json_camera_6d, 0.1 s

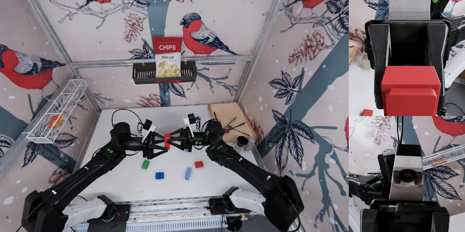R -19 97 615, -100 -2 -8, -6 -46 88, 31. L -42 125 625, 100 4 8, 5 46 -89, 67. Camera 871, -2 -66 -75
{"right": {"position": [-0.019, 0.097, 0.615], "rotation": [0.054, -0.886, -0.462, -0.063, -0.464, 0.883], "gripper": 0.031}, "left": {"position": [-0.042, 0.125, 0.625], "rotation": [0.074, -0.888, -0.455, 0.054, 0.459, -0.887], "gripper": 0.067}}

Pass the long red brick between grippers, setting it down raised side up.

{"right": {"position": [-0.019, 0.097, 0.614], "rotation": [0.054, -0.885, -0.462, -0.063, -0.465, 0.883], "gripper": 0.020}, "left": {"position": [-0.042, 0.123, 0.626], "rotation": [0.068, -0.886, -0.458, 0.066, 0.462, -0.884], "gripper": 0.068}}
